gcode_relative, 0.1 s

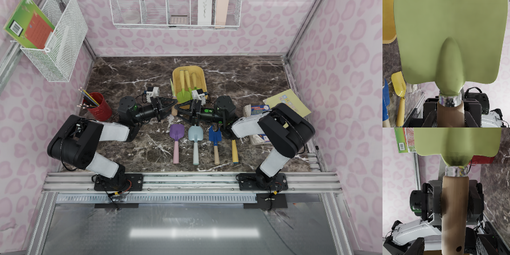R 241 46 193, 16 99 -1, -3 0 -100, 52. L 280 63 187, 35 -94 0, 3 1 100, 23. Camera -185 -8 877, 46 0 -89, 0 -100 -1

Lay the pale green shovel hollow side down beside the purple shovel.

T1 G91 G1 X-0.2 Y-0.7 Z-0.2 A0.0 B0.0 C0.0 S51.9
T2 G91 G1 X0.0 Y0.0 Z0.0 A0.0 B0.0 C0.0 S0.5
